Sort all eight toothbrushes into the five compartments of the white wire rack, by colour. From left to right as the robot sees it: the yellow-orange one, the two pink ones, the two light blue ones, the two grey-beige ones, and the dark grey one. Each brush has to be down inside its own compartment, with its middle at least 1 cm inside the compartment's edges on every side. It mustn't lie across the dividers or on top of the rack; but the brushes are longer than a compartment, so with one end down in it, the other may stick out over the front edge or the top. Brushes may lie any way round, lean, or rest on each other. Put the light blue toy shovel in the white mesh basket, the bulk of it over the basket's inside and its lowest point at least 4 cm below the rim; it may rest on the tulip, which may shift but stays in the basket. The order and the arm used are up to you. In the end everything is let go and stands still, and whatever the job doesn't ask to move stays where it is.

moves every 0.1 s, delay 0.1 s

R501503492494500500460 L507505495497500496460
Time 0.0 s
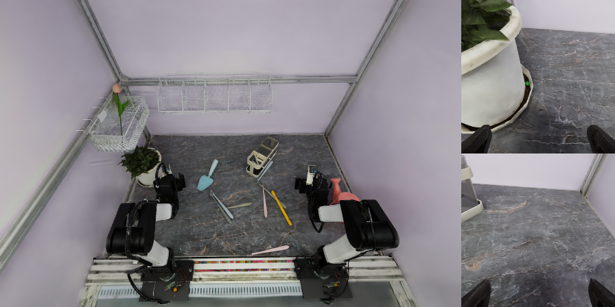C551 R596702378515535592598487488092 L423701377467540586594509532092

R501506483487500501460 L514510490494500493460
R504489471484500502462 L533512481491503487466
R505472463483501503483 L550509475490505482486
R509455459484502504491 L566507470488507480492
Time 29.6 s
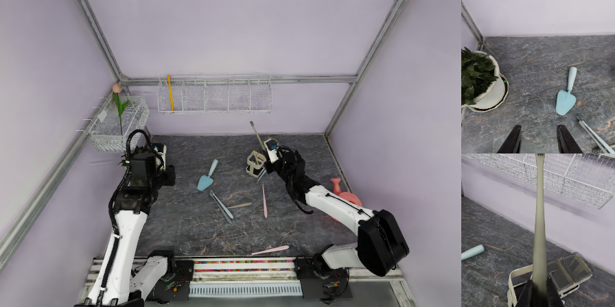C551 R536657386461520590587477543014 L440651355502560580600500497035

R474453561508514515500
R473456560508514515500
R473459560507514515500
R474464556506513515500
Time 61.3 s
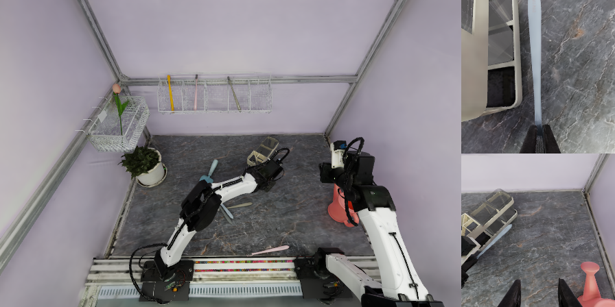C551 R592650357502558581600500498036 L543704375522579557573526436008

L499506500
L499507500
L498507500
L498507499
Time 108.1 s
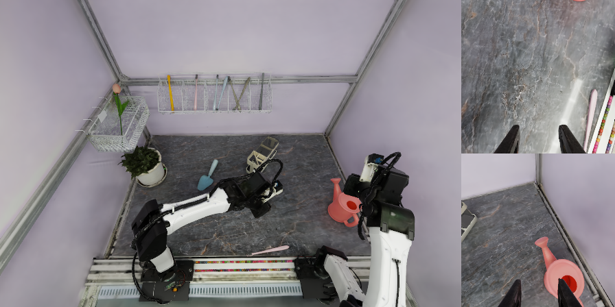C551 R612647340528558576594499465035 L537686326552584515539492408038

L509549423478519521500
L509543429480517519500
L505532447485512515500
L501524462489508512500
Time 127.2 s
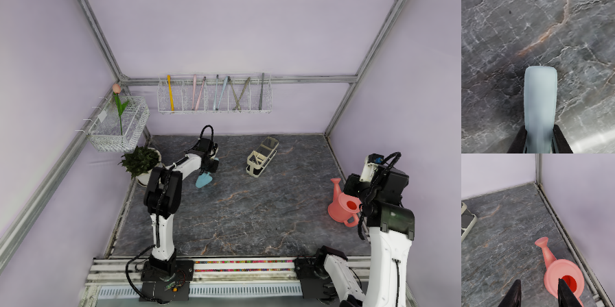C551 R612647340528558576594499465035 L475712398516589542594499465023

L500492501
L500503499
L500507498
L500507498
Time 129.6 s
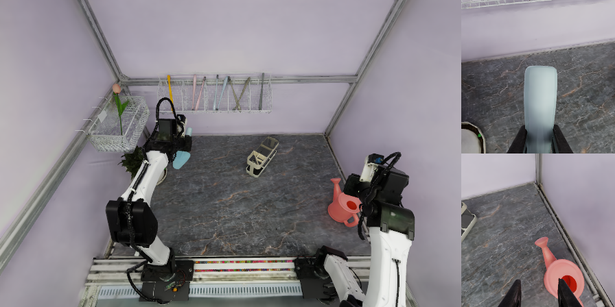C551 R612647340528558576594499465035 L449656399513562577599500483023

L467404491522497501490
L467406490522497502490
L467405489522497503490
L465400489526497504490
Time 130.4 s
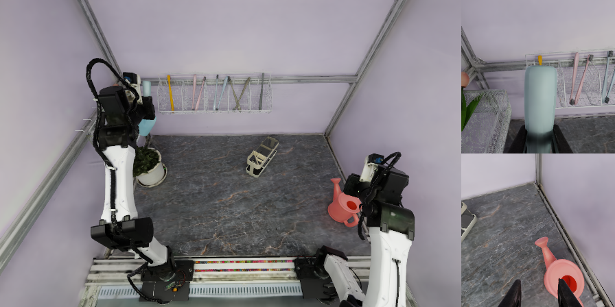C551 R612647340528558576594499465035 L422599398498518598600507500023

L439447500523490511490
L439465505516490509490
L440478508509490507490
L442486510505491506490
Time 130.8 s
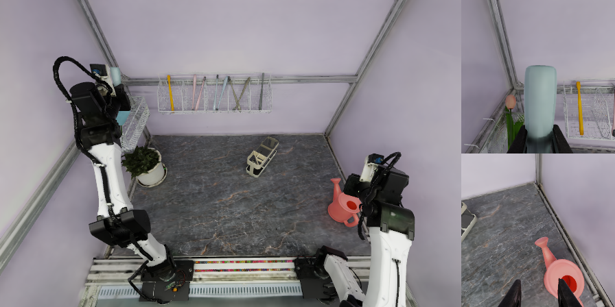C551 R612647340528558576594499465035 L400590400483502599598512516023

L444490510504491505490
L458499507500493505490
L473508505496495504490
L489514502493498504490
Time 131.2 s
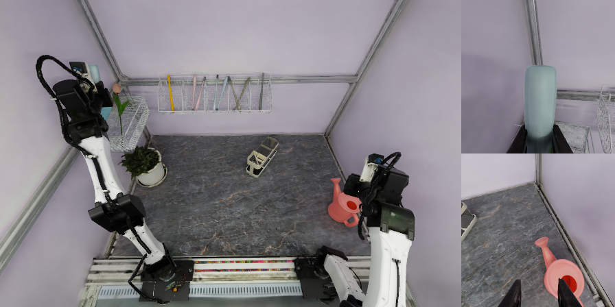C551 R612647340528558576594499465035 L382590404473500596596513526023

L496517500491499504490
L498520499490499504490
L498525500489499503490
L497530502488499503490
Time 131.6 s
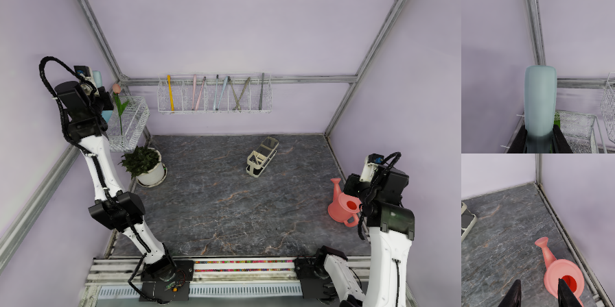C551 R612647340528558576594499465035 L380597405472509596595516526023

L498534504487499502490
L498536505487500502490
L498537505486500502490
L498537505486501502490
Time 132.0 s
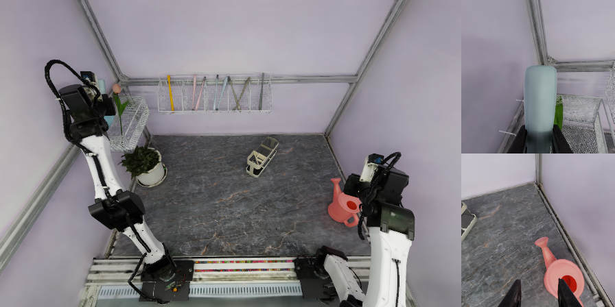C551 R612647340528558576594499465035 L378605406471520594595519525023

L499538505486501502490
L501536505486501502490
L502535505487502503490
L502534505487502503490
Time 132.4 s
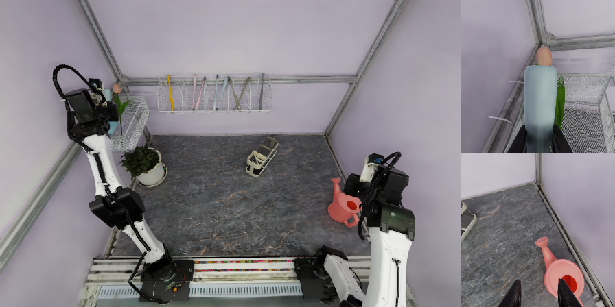C551 R612647340528558576594499465035 L377615407471531591595522523023

L502533505487502502490
L502528506489502502490
L502521507492502502490
L503507504497502503490
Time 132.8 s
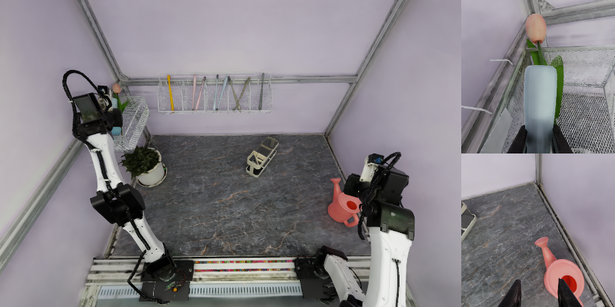C551 R612647340528558576594499465035 L377627408472543585595524519023

L503498501499502503490
L503498501499502503515
L503498501499502502515
L503498502500502502514
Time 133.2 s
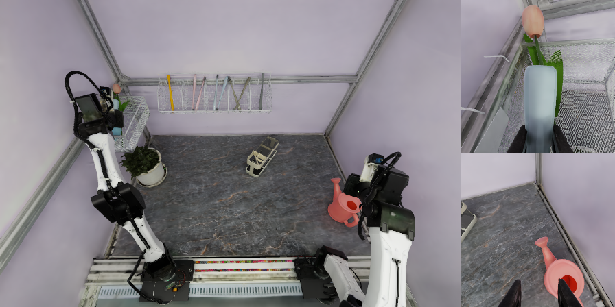C551 R612647340528558576594499465035 L377628409472545585595525519029

L503497502500502502500
L503497501
L503497501
L502498500
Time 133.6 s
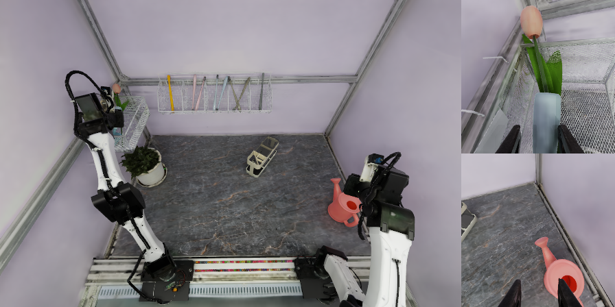C551 R612647340528558576594499465035 L377628409472545585595526518037

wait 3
L500488498504500501500
L500478496506500501500
L501453489513499503500
L502429483520499505500
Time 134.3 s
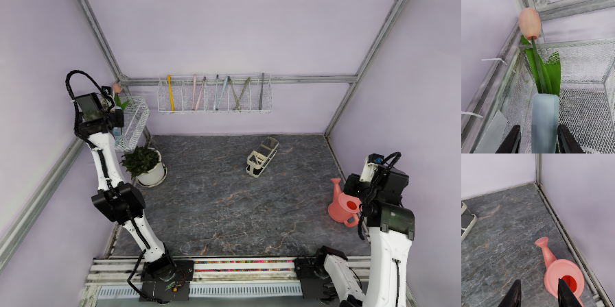C551 R612647340528558576594499465035 L378627409472544585595527517037

L522424473521502505500
L540420463522504505500
L564437454517509504500
L579458454512512502500
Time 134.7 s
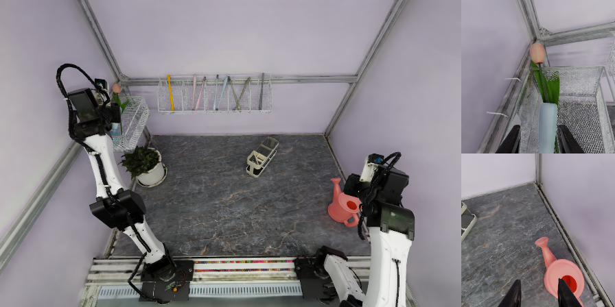C551 R612647340528558576594499465035 L383612403471532590594529520037

L579481449506513500522
L569496444502512498522
L548504436501507498512
L535505431500503497500
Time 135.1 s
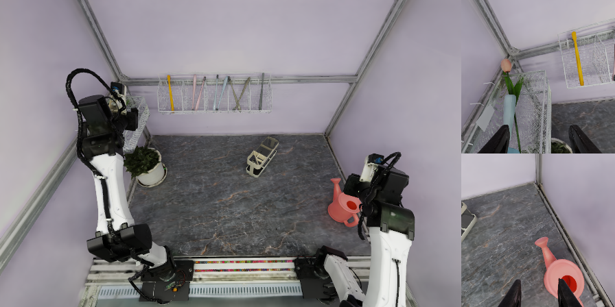C551 R612647340528558576594499465035 L407606389483527595595530509058

L520505445
L512504463
L505509484499500497500
L502515497497501497500
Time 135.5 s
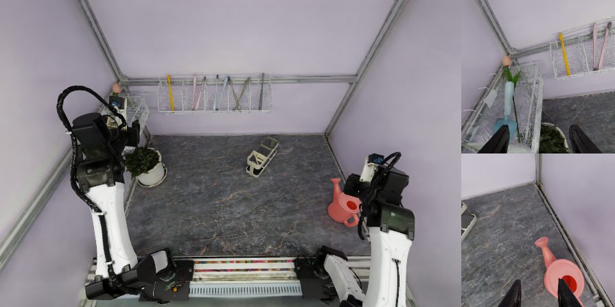C551 R612647340528558576594499465035 L415603369484523596595531508058

L501515500497501497500
L501509498498500497500
L502507498499501497500
L501507498499500497500
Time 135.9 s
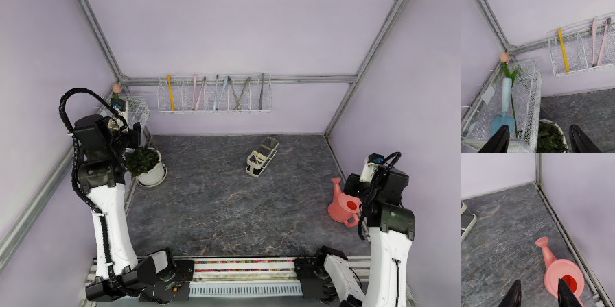C551 R612647340528558576594499465035 L416605369485525596595530507058

L501505498
L501501497
L502498497
L501497497
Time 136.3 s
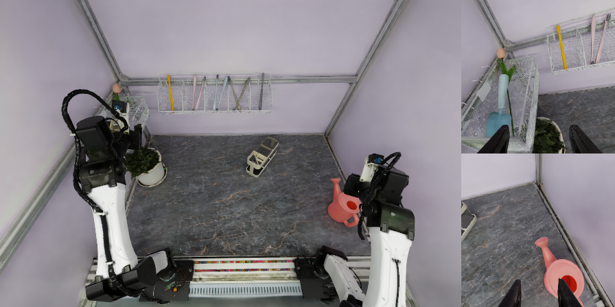C551 R612647340528558576594499465035 L416607369485527595596528507058

L501498499
hold
hold
hold
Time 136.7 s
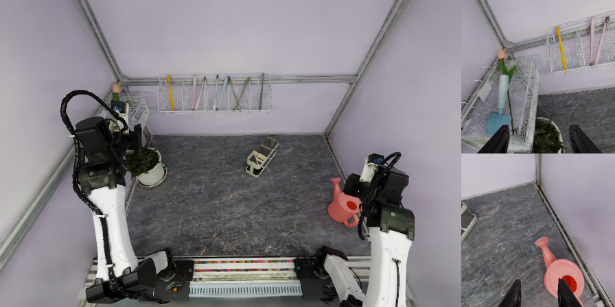C551 R612647340528558576594499465035 L416607368485526595596528507058

hold
hold
hold
hold
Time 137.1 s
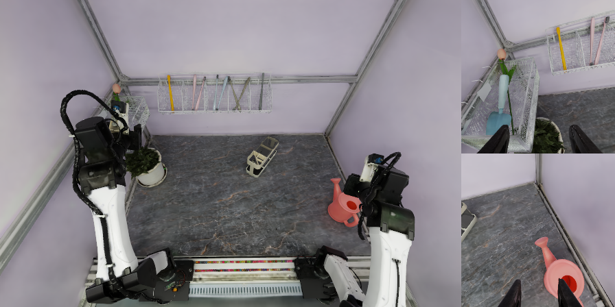C551 R612647340528558576594499465035 L416607368485526595596528507058

hold
hold
hold
hold
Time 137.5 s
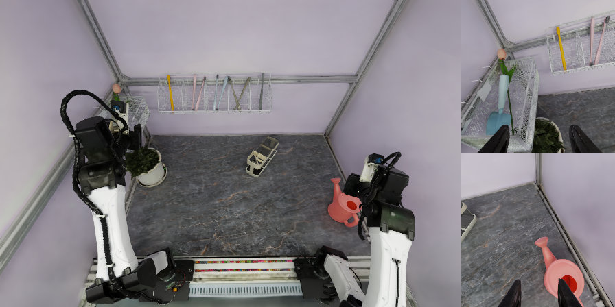C551 R612647340528558576594499465035 L416607368485526595596528507058

hold
hold
hold
hold
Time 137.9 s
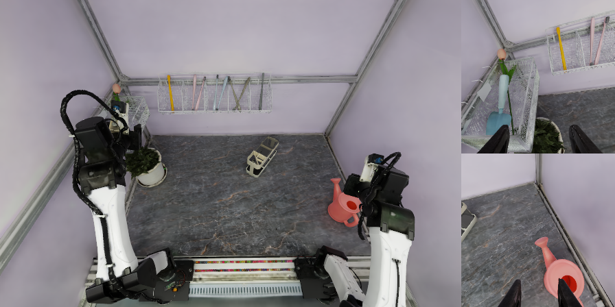C551 R612647340528558576594499465035 L416607368485526595596528507058

done
